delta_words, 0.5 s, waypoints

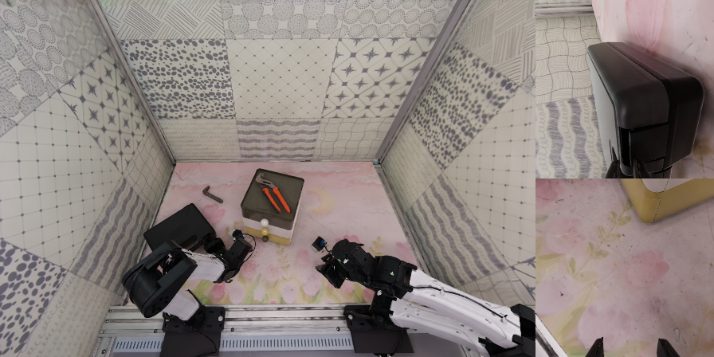R 180 745 238, -44 81 38, 66 1 75, 36. L -243 812 355, -65 29 70, 17 96 -24, 11. Camera 878, 0 77 64, 100 0 0

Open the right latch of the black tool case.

R right 0 open 1 L right 1 down 3 away 9 tipaway 1 cw 1 tipright 2 close 1
